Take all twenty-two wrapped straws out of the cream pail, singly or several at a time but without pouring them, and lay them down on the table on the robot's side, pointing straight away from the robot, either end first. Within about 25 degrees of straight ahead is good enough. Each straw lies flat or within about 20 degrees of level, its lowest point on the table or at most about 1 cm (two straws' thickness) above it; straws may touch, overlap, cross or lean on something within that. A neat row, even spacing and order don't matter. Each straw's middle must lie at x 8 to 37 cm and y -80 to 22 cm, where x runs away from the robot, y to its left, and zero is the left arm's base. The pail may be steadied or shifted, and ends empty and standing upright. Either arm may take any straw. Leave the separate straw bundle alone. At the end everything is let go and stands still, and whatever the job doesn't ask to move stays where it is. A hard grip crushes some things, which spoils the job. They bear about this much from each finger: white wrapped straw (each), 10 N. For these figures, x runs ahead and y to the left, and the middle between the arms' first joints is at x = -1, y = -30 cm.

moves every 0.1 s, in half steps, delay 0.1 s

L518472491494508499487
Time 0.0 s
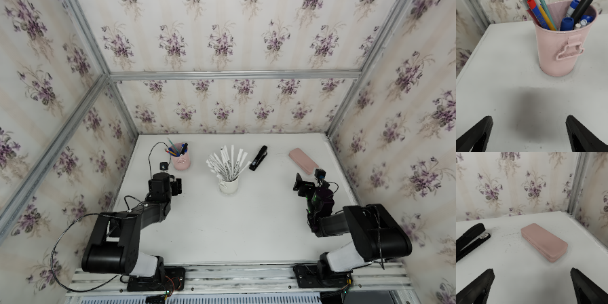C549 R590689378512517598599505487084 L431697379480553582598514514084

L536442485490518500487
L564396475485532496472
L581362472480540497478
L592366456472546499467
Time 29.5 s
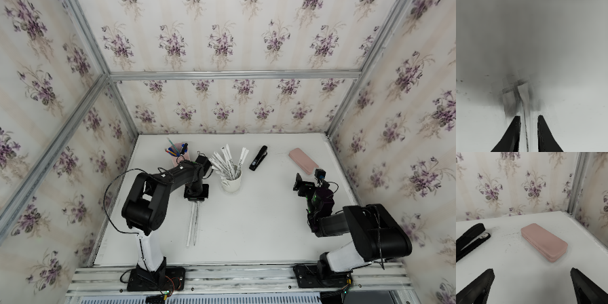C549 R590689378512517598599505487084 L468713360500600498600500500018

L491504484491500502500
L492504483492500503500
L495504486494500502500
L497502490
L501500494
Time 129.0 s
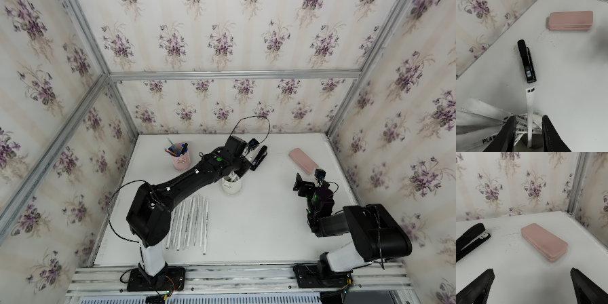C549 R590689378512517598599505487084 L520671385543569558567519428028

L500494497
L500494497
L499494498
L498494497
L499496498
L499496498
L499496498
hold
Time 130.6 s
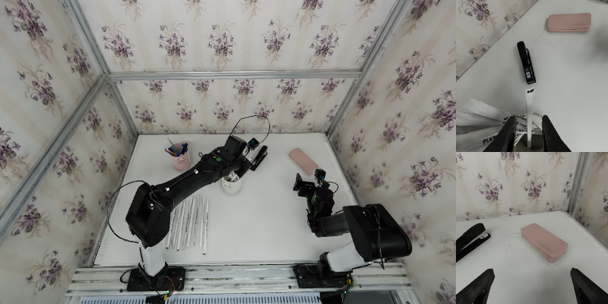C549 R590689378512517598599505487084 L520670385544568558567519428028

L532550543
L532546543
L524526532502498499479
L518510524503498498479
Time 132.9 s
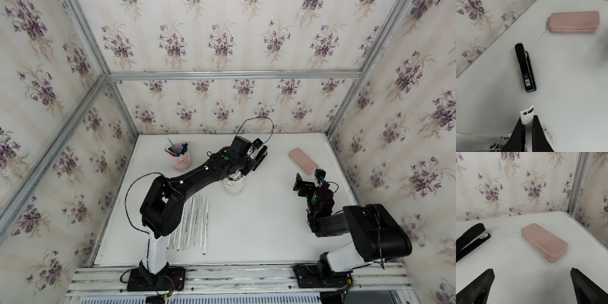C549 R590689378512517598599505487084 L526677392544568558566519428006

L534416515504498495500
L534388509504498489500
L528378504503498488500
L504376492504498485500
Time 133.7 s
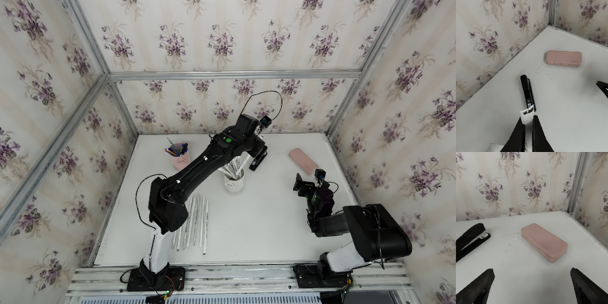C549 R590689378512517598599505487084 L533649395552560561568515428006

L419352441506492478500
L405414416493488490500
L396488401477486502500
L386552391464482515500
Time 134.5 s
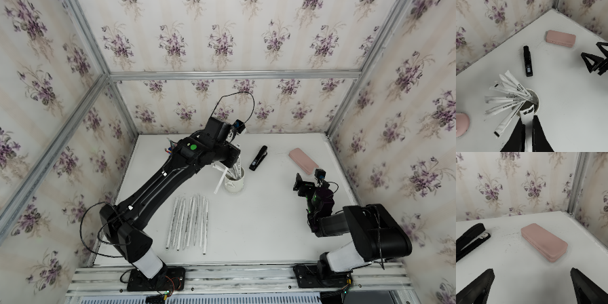C549 R590689378512517598599505487084 L506643371545571555576503435006

L402542419474480515500
L433524447483486510500
L456514468490490507500
L472504483498492504500
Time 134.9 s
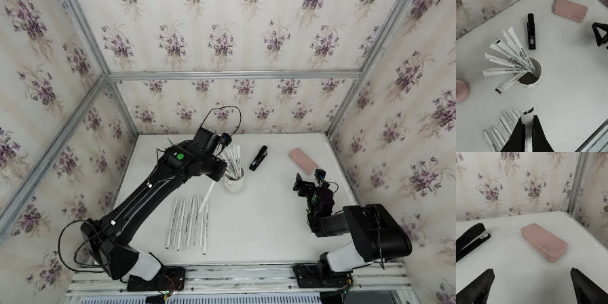C549 R590689378512517598599505487084 L495649361537580548580500439006

L476498488500492503500
L477494490501494502500
L479492488501494502500
L481492492
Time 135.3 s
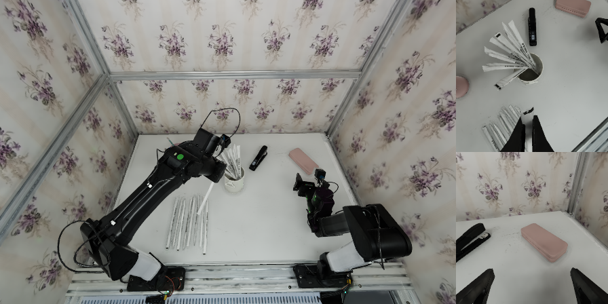C549 R590689378512517598599505487084 L494650360535581547580500441006

L488494494
L493500498
L497504500
hold
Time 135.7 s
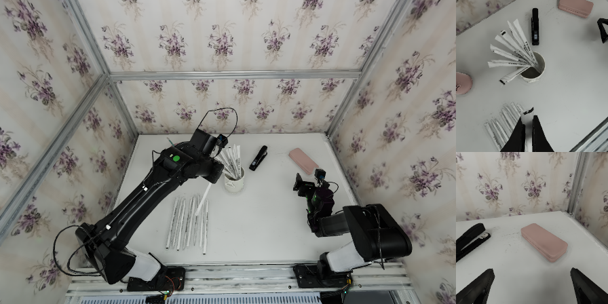C549 R590689378512517598599505487084 L492649359534581549582501442006

hold
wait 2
L477524500491494502500
L452548499484486505500
L420580497473476508500
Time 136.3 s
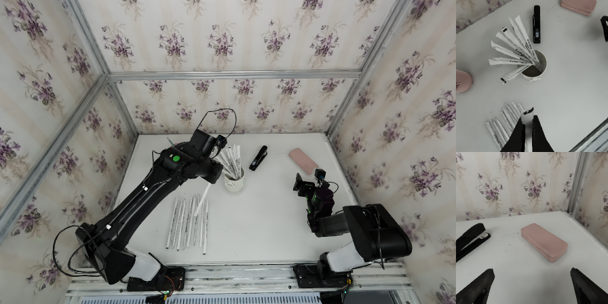C549 R590689378512517598599505487084 L490651359532582548583501444006

L406598491466472508500
L396606488462468509500
L398608487459468508500
L400608487459468508500
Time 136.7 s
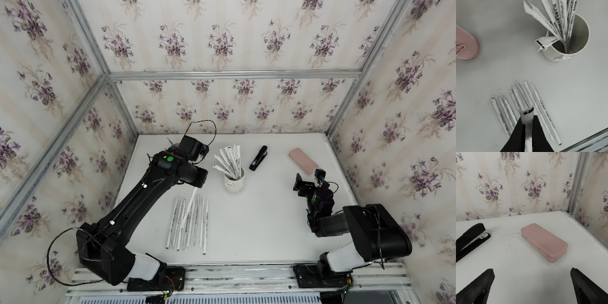C549 R590689378512517598599505487084 L472667359517591538592499461006

L400614487458470507500
L400624487453470507500
L400626487453470507500
L404622489456472508500
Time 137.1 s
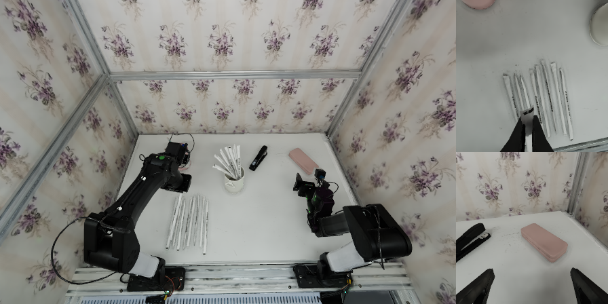C549 R590689378512517598599505487084 L453684358506598519598497483006

L406620491459474508500
L426614498468480507500
L442610503475488506500
L471590504485496504500
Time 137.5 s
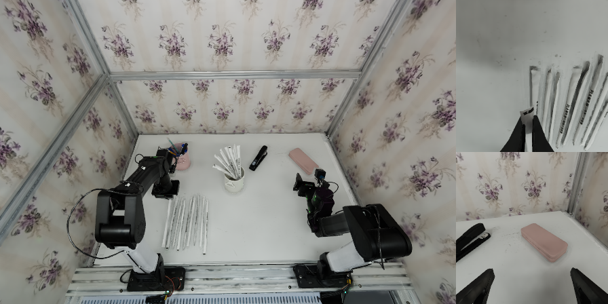C549 R590689378512517598599505487084 L438702357501600499600499501006

L488572507494502502500
L496544505498504501512
L499526506498504501512
L501516502497504500507
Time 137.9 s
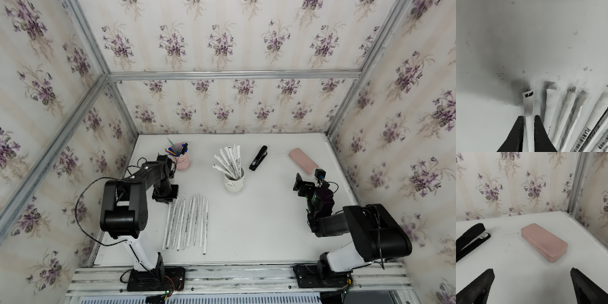C549 R590689378512517598599505487084 L435712358500600497600500503014

L500514497494504499500
L501514492493504500500
L501514492493504500500
L501512492493504500500
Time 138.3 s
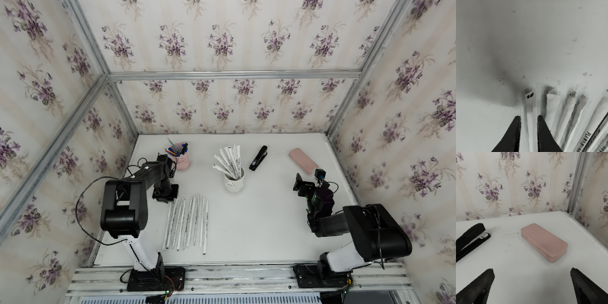C549 R590689378512517598599505487084 L435713359500600497600500503017

L501506494
L502502496
hold
hold
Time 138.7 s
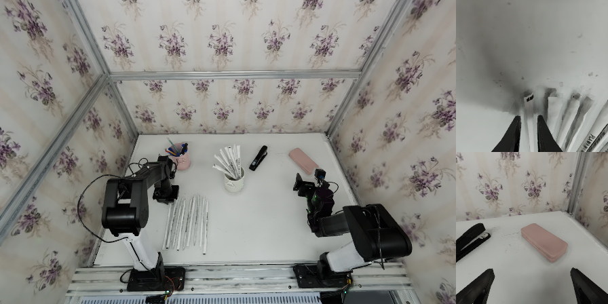C549 R590689378512517598599505487084 L435714358500600495600501501017

hold
hold
L500476500
L502456503502500499500
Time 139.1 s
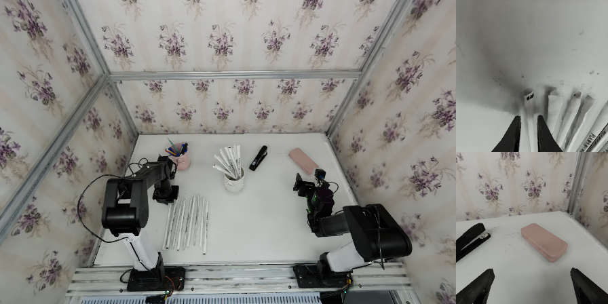C549 R590689378512517598599505487084 L435714357499600494600501501017

L519432508515498496500
L535416514527496492500
L566410518546492488500
L587416523557488483500
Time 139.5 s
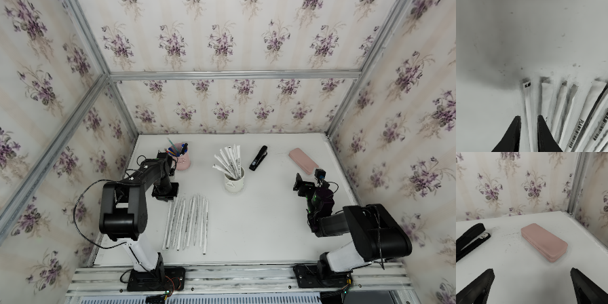C549 R590689378512517598599505487084 L437706359499600500600501501017

L604432525566486478500
L608438537572484473500
L609434549578480471506
L608426561582478469506
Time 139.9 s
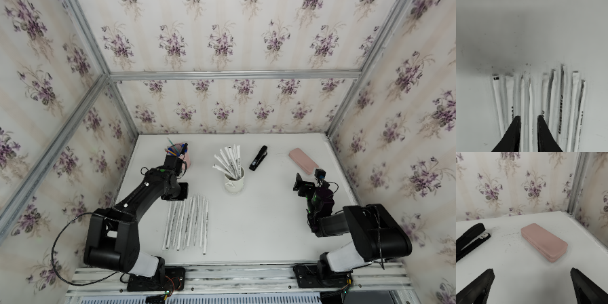C549 R590689378512517598599505487084 L452697358506596528600493501019

L607418567586478468505
L603412568588476467500
L600406567590474467500
L599396569591474465500
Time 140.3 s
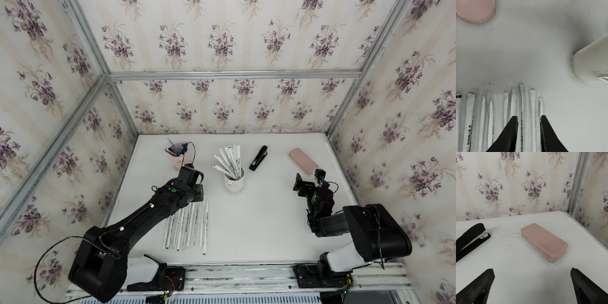C549 R590689378512517598599505487084 L470691361514580558599483500024

L596388568592474463500
L593384565593474461500
L577396557582474463500
L560402547574476465500
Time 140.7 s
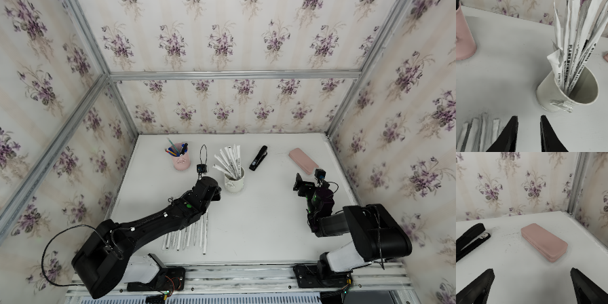C549 R590689378512517598599505487084 L487684367517553583597475496024

L531410534554480469500
L510422523540486473500
L498438514527490480500
L498456507519494486500
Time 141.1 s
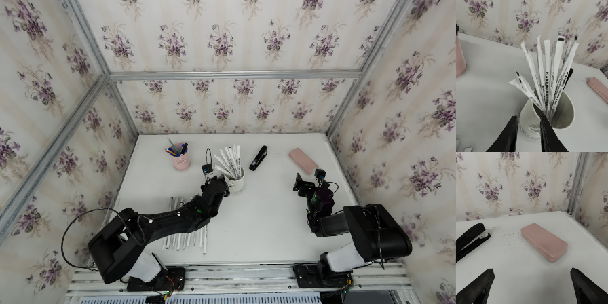C549 R590689378512517598599505487084 L493677372515533593594467496024

L498466504514496489500
L500472503512498489500
L501476502508500491500
L503480500507500492500
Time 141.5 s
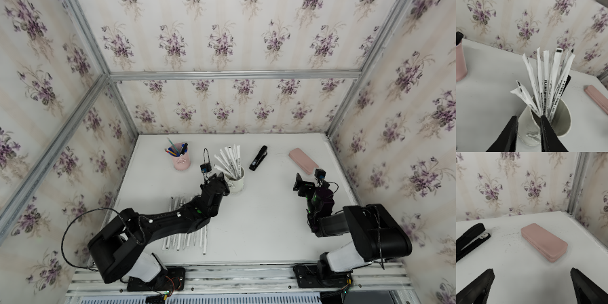C549 R590689378512517598599505487084 L492675373514528595593465497024

L502484499506500495500
L502488499
L500492497
L502494499
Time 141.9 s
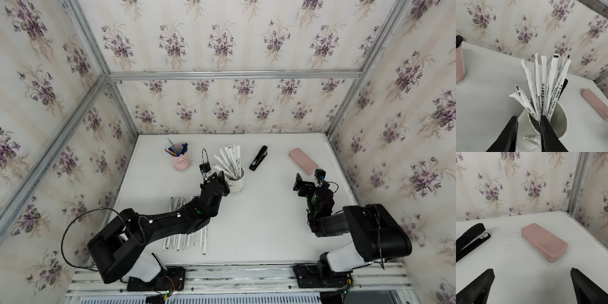C549 R590689378512517598599505487084 L492673373514525596593462496024

hold
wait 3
L497508512
L492514523
L494520542
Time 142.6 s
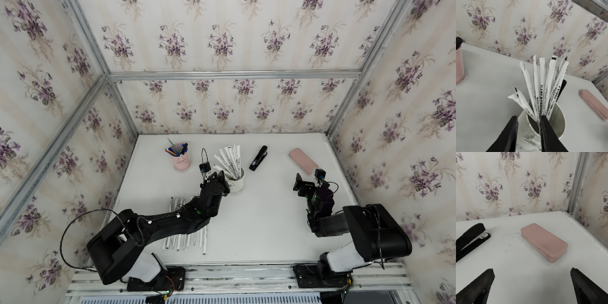C549 R590689378512517598599505487084 L492672373514524596592462496024

L497526557
L506522558
L517506557500506497500
L519492538502506496485
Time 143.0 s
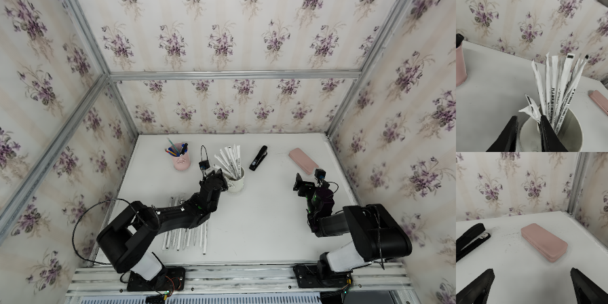C549 R590689378512517598599505487084 L490677379512527596593464498024

L515492526502506496485
L509494516502504496492
L505500514
L504504512
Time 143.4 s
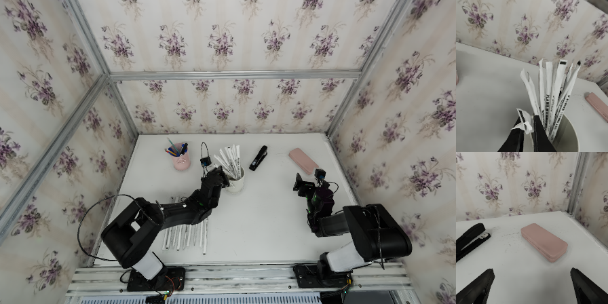C549 R590689378512517598599505487084 L492676382515525596593462496009

L502506513
L503506510
L502506506
L503506500
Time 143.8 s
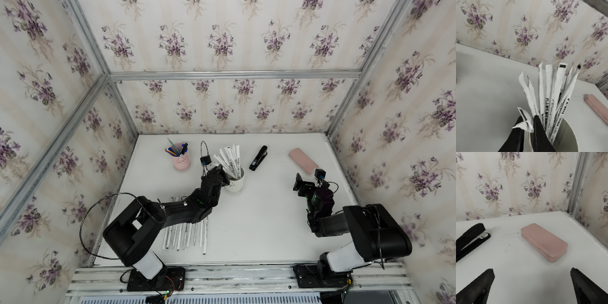C549 R590689378512517598599505487084 L492675383515524596592462496009

L502506499
L502506499
L500506500
L500506500
L499506498
L499504498
L499504498
L499504498
L499504498
L499504498
L499504498
L499504498498500501507
L499504498498500501507
L500500500498500501496
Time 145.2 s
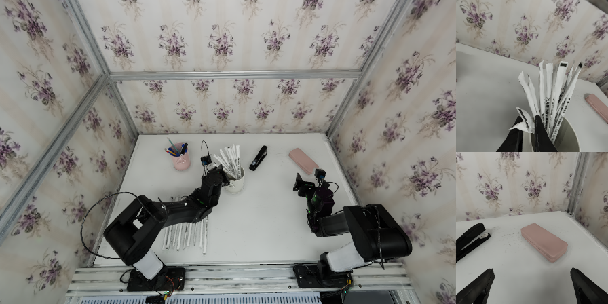C549 R590689378512517598599505487084 L492676384515526595593462496013

L500494500502500499492
L500490500
L497498500
L494500499
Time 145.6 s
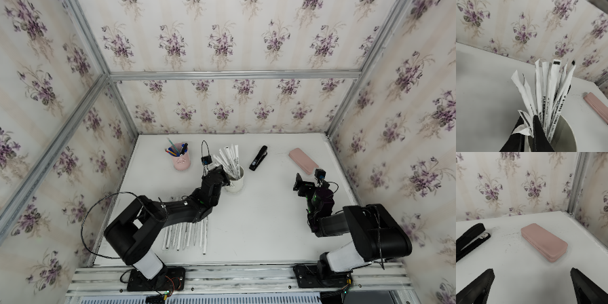C549 R590689378512517598599505487084 L493676384516525595592462494007

L494500499
L494500499
L496500498
L496500498
L496500498
L494500499
L496502498
hold
L497502500498500501507
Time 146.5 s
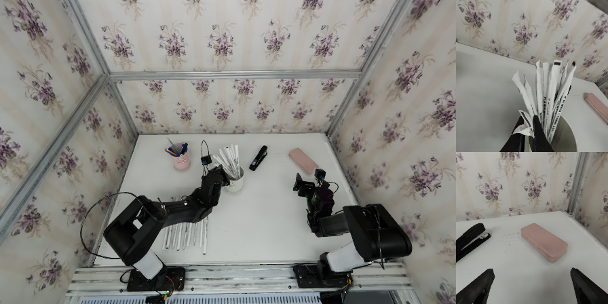C549 R590689378512517598599505487084 L493676384516525596592462495007

hold
hold
hold
hold
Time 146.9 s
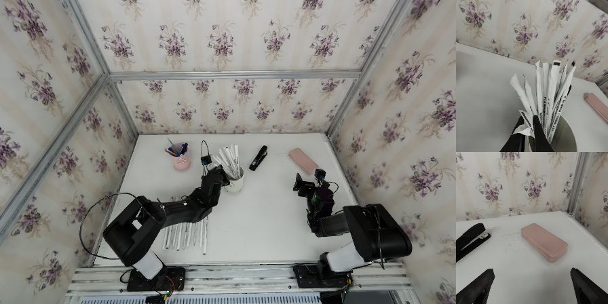C549 R590689378512517598599505487084 L493676383515525595592462495007

hold
L496488498
L492474493
L483444488500500503500
L478416484500500503500
L481382484500502503500
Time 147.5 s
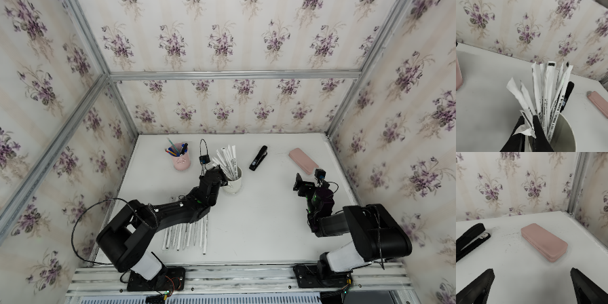C549 R590689378512517598599505487084 L490674382514529595594465497006

L487354490500502503500
L506344495496502505500
L522352496491504512500
L536364498486504515500
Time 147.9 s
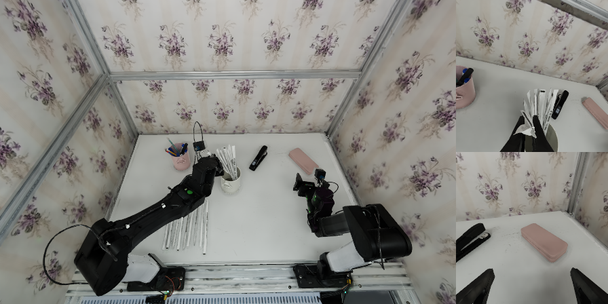C549 R590689378512517598599505487084 L487651381512529595595469498006

L545372497483504520500
L562394483480506523500
L570414467476508525500
L584440435474514525500
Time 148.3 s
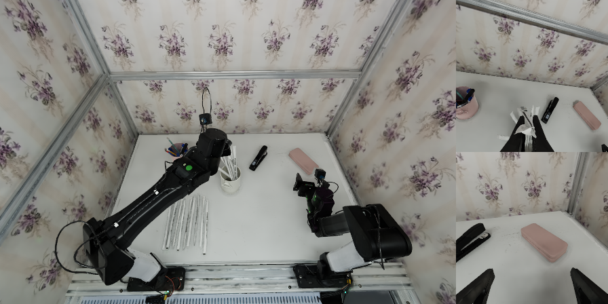C549 R590689378512517598599505487084 L494626381511534593597476497006

L593452413474518522500
L589474401473522520500
L580490403474524519500
L538532427471526522500
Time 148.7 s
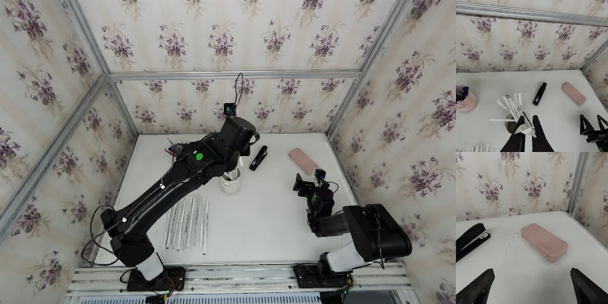C549 R590689378512517598599505487084 L510614368519545587598487485006

L507564450470530523500
L468602477465538524500
L444612492464546519500
L436604498467552512500
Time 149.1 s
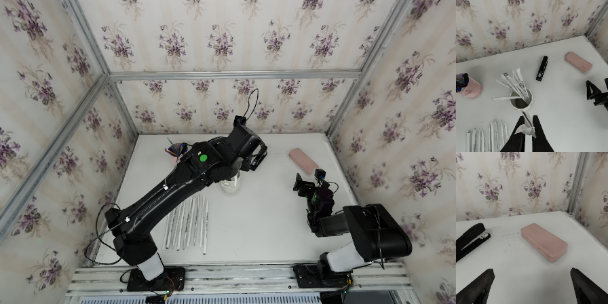C549 R590689378512517598599505487084 L507629361519565573596503473006

L454586502472558503500
L485568504480558497500
L499556506485554494500
L522522506496540488500
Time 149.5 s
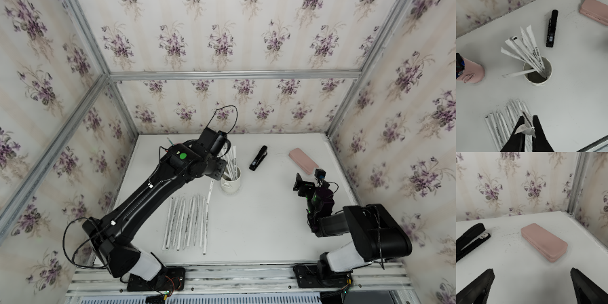C549 R590689378512517598599505487084 L490648361522582553589506455006

L534490505504528485500
L540470507511518482500
L536466508511512482500
L533466510512506483500
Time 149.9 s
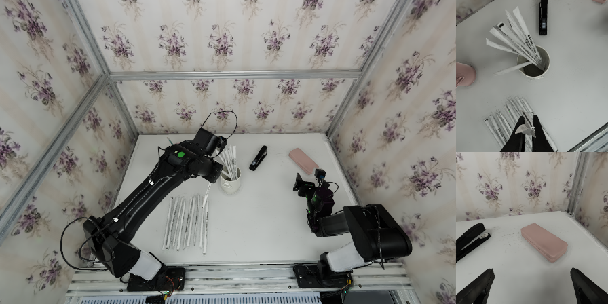C549 R590689378512517598599505487084 L489653361526585545583504445006

L530468510511504484500
L524470509510502487500
L520476507507502490500
L514482505506500491500
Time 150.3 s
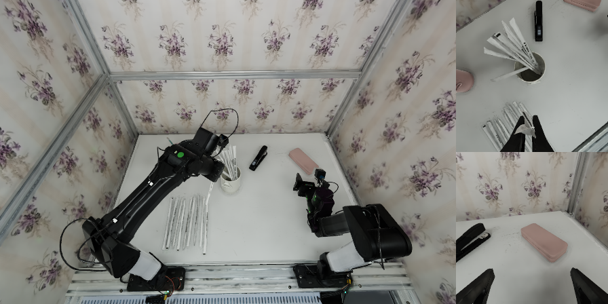C549 R590689378512517598599505487084 L492651361531583547582502443006

L506486505504500495500
L502492503
L500496500
hold
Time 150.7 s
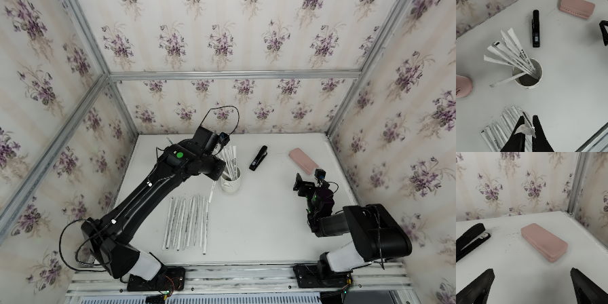C549 R590689378512517598599505487084 L493649362534580549581501442006

hold
L497504500
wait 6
L469520496491492504500
L441540491482484506500
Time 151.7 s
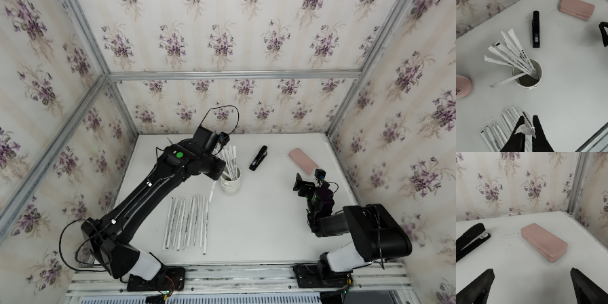C549 R590689378512517598599505487084 L493649362534580549582501442006

L402566483470474510500
L372588473460466513500
L362598466454462515500
L363600460451462514500
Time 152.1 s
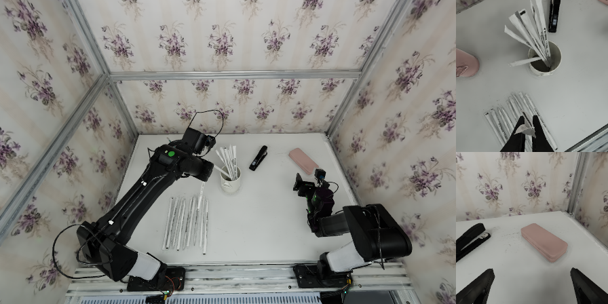C549 R590689378512517598599505487084 L478656362523587543589498455006

L365600456450464513500
L364600454448464511500
L367600455447466512500
L369604455445468513500
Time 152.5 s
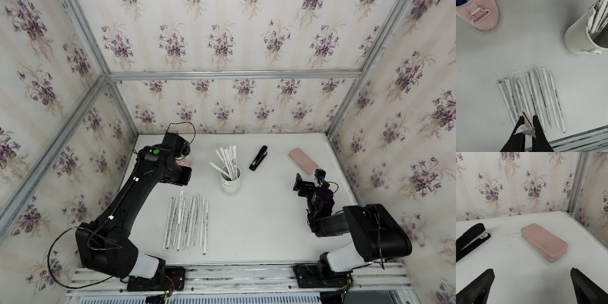C549 R590689378512517598599505487084 L455669358510596527598496478006

L378612457447472512500
L384612455448474511500
L412612466457482510500
L439612478468490507500
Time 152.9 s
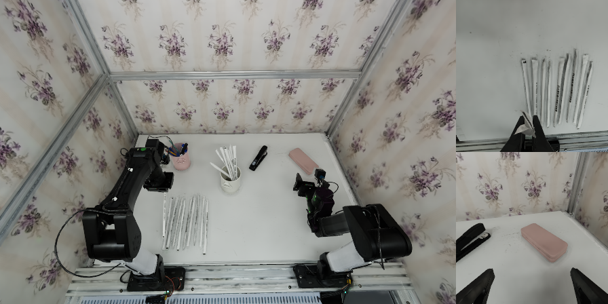C549 R590689378512517598599505487084 L436683355502600506600498499006

L468616497479498506500
L484616512488502504500
L490610517492502503500
L492604516495502504500
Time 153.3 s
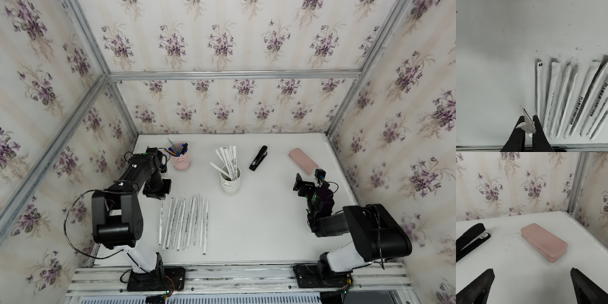C549 R590689378512517598599505487084 L431699356501600496600499502006

L492588509
L492572503
L492550496497502502514
L494534492497502502511
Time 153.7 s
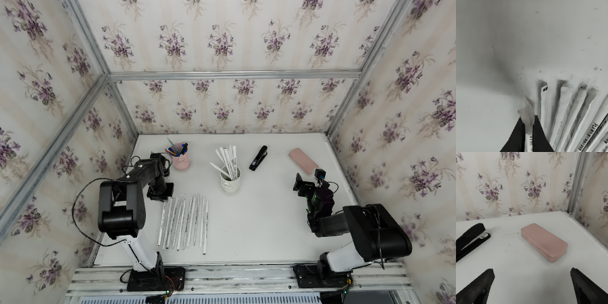C549 R590689378512517598599505487084 L430710359501600497600500502009

L495524486494502502506
L496522478490502503500
L495522474488502501500
L497522472487502502500
